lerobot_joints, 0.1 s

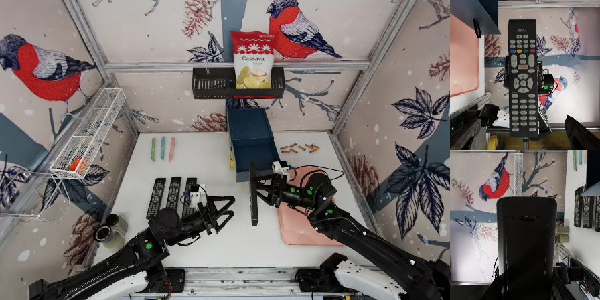R joints 32 58 33 24 -40 90, 223 -39 295, 30 95 -1, -1 -1 -100, 48. L joints -56 35 26 11 10 -89, 146 41 297, 42 -91 0, -2 0 100, 90. Camera -116 53 880, 64 1 -77, 0 -100 -1
{"right_j1.pos": 32.5, "right_j2.pos": 57.5, "right_j3.pos": 32.9, "right_j4.pos": 24.1, "right_j5.pos": -40.2, "right_j6.pos": 89.6, "right_grip.pos": 50, "left_j1.pos": -55.9, "left_j2.pos": 35.4, "left_j3.pos": 25.7, "left_j4.pos": 11.0, "left_j5.pos": 9.9, "left_j6.pos": -89.2, "left_grip.pos": 94}

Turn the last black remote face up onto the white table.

{"right_j1.pos": 32.3, "right_j2.pos": 57.7, "right_j3.pos": 33.0, "right_j4.pos": 24.2, "right_j5.pos": -40.6, "right_j6.pos": 89.6, "right_grip.pos": 31, "left_j1.pos": -55.5, "left_j2.pos": 35.4, "left_j3.pos": 25.6, "left_j4.pos": 10.8, "left_j5.pos": 10.7, "left_j6.pos": -89.2, "left_grip.pos": 95}
